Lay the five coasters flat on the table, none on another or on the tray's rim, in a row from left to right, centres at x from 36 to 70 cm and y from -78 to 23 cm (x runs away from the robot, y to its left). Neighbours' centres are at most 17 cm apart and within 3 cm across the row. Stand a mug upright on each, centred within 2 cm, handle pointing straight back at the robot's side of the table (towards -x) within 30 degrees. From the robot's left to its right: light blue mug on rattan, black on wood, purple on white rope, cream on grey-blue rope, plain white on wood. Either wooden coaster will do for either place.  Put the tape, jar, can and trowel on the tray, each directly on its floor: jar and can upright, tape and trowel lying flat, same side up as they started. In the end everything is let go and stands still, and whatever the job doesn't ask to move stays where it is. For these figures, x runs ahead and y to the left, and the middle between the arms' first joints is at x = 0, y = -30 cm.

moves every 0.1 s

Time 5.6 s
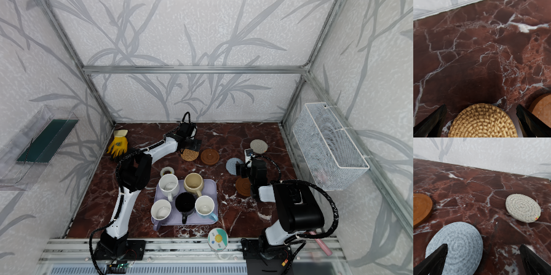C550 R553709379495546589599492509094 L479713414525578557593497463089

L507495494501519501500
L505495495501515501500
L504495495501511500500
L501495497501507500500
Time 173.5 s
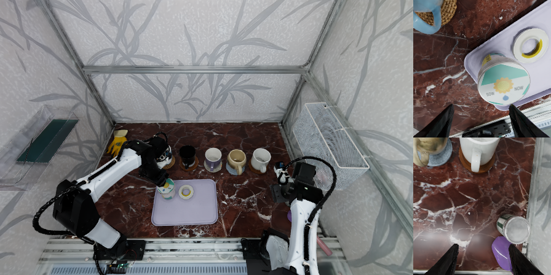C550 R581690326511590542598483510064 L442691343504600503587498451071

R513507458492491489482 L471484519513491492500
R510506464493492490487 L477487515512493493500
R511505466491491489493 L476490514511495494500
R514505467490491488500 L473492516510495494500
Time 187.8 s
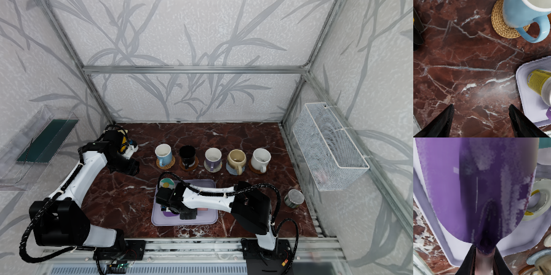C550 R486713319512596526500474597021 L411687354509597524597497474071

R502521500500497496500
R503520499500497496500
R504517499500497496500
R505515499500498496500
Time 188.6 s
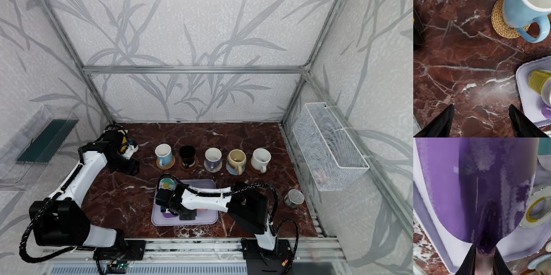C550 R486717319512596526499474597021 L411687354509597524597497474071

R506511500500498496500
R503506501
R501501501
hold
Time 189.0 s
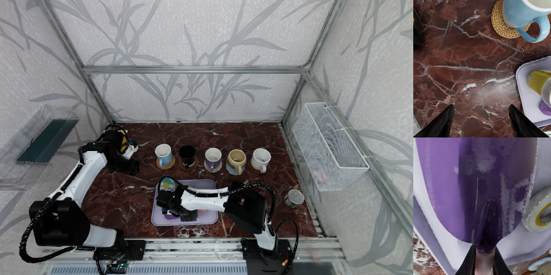C550 R487719319515596525497475597021 L411687354509597524597497474071

hold
hold
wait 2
R497500501500500501500
R495502502501501502500
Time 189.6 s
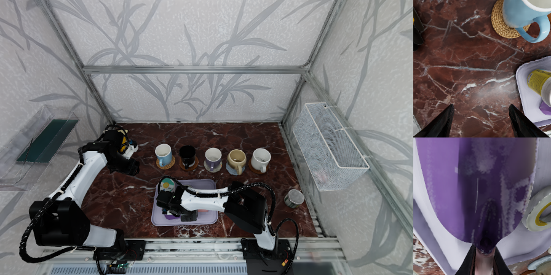C550 R487719319515595526496474597021 L411687354509597524597497474071

R495502502
R498504501
R502506499499500499500
R503507499
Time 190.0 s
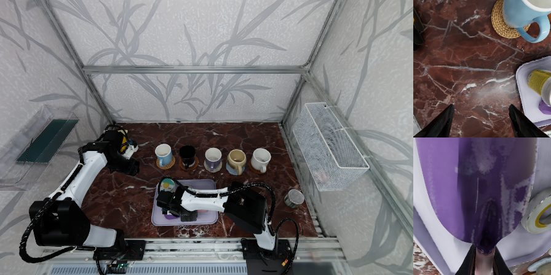C550 R487720319514595527497474596021 L411687354509597524597497474071

R502504499499500499522
R501504499499501499522
R501504499499501499514
R501504499
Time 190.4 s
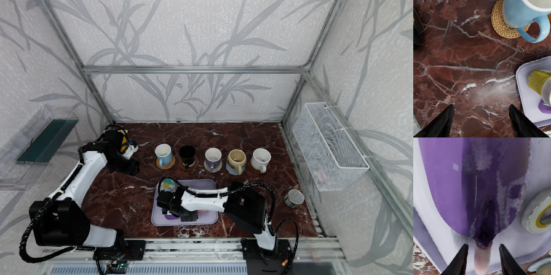C550 R487720319514595527497474596042 L411687354509597524597497474071

R501504499
R501504499
R501503499
hold
hold
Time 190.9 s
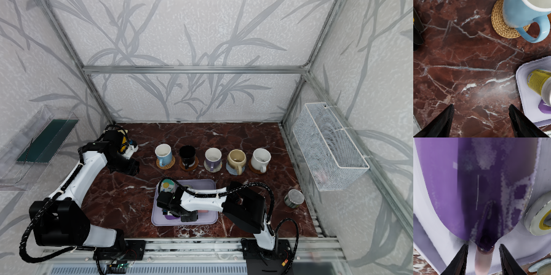C550 R487721319515595526496474596042 L411687354509597524597497474071

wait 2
R508489498499500497500
R515479496498500493500
R516462498499501493500
R511447501501501496500
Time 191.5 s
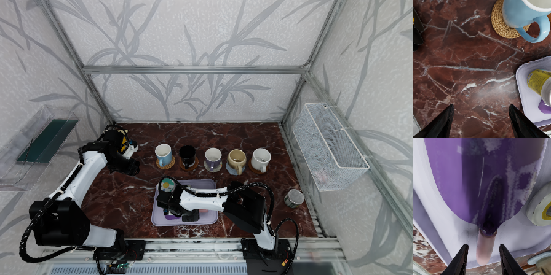C550 R490717318521595524495476597042 L411687354509597524597497474071

R517445505504509500500
R527448506507516502500
R537459507508522502500
R540469508509526502500
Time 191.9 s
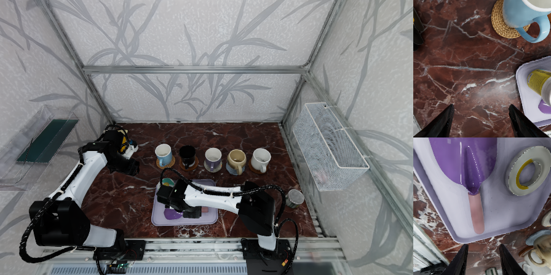C550 R495704318522594526509472596042 L411687354509597524597497474071

R543479508509527501500
R543484507509528500500
R541486506509527501540
R539486506510527501540
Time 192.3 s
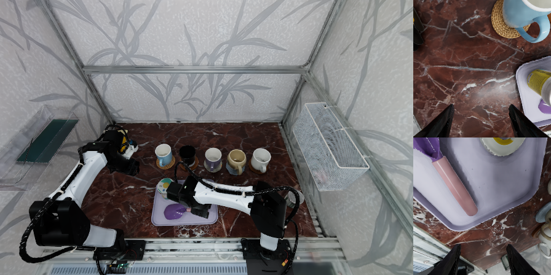C550 R506701318529593525533466588071 L411687354509597524597497474071

R539488506511527501533
R538489506512527501512
R537491506512527501506
R536492506512527501500
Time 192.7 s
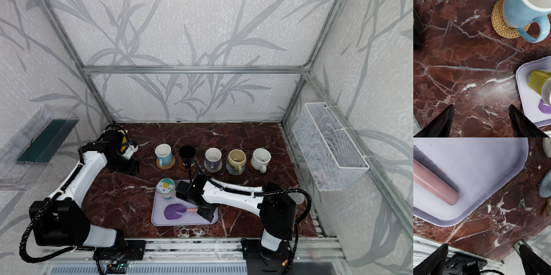C550 R516701318535591524555460573093 L411687354509597524597497474071

R535493506513527501500
R535493506514527500500
R534494506514526500500
R534495506515526500500
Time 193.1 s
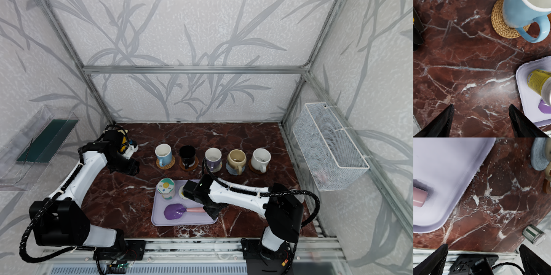C550 R523701318541589523569454556093 L411687354509597524597497474071

R534495507516526500500
R533495507516526500500
R532495508517525501500
R533496508517525500500
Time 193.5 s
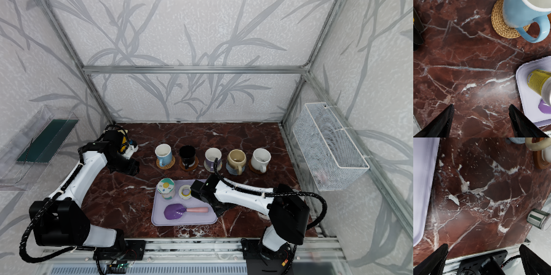C550 R533703318548585521581448527093 L411687354509597524597497474071

R532497508518524500500
R531497509519524500500
R531497509520524501500
R531497510521524501500
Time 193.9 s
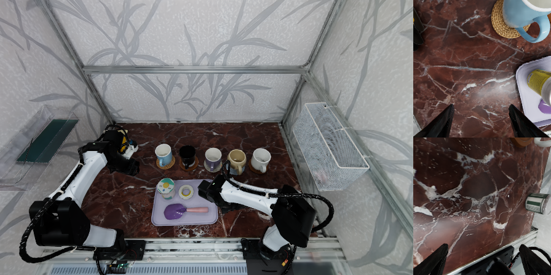C550 R542704319554582519584445500093 L411687354509597524597497474071

R531496510521523501500
R532496510522523500500
R533496510522522500500
R534495510522522499500
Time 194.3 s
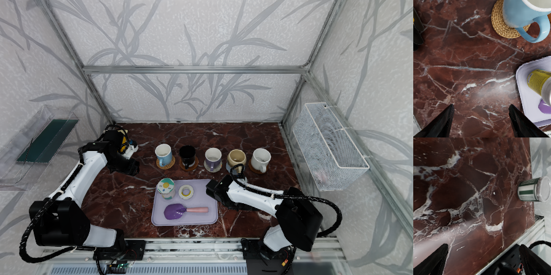C550 R550706319559579518580447472093 L411687354509597524597497474071

R534495511523521499500
R535494511523521499500
R536494511524520499500
R536494512525520498500
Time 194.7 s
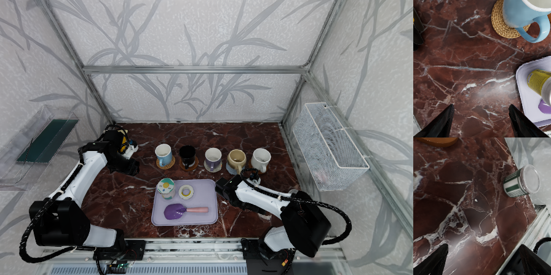C550 R560707321564575518570453445093 L411687354509597524597497474071

R536494512525519498500
R536494513525518498500
R537494512525518498500
R537494512525518497500
